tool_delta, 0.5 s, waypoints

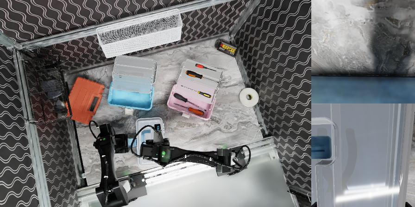R 4 1118 -19, -14 95 27, 99 12 8, 78. L -152 1164 -25, 47 88 3, -7 0 100, 47. Camera 1246, 0 98 17, 100 0 0

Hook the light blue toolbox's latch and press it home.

R500500500500500500498 L477500482500500500499
